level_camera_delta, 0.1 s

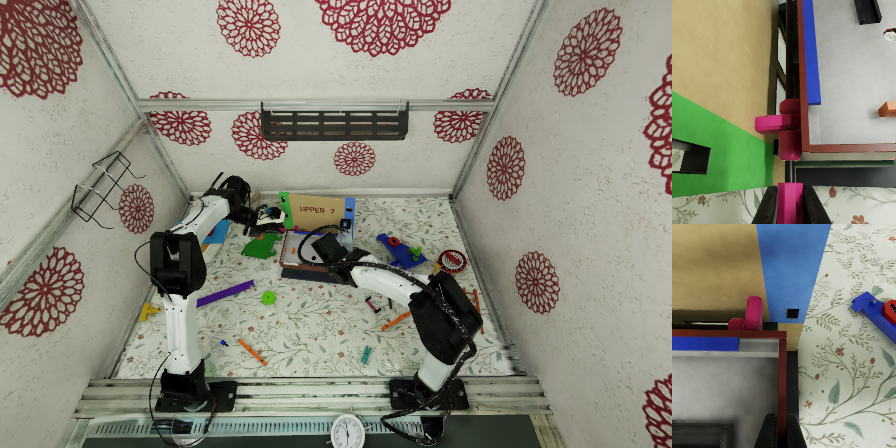R 25 745 505, 9 67 74, 99 0 -13, 4. L -193 745 598, 76 65 8, -12 26 -96, 13. Camera 879, 0 77 64, 100 0 0

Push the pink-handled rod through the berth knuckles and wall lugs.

R501500500500500500521 L500500500500500500487
